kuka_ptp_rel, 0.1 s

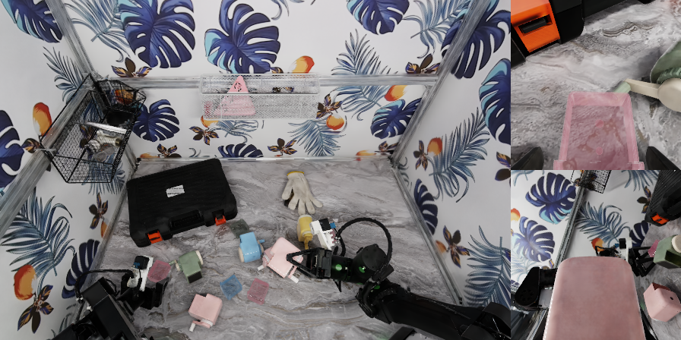R joints 33 68 16 60 -47 75, 194 -36 226, 18 98 8, 35 1 -94, 54. L joints 44 75 9 9 47 47, 235 365 17, 77 -25 -58, -30 -95 2, 78. Camera -96 56 872, 67 -1 -74, -2 -100 0

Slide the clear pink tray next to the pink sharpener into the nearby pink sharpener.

R: GRIP(12.8)
L: PTP_REL {A1 0.00, A2 0.00, A3 -0.03, A4 0.05, A5 0.00, A6 -0.04}
L: GRIP(37.8)
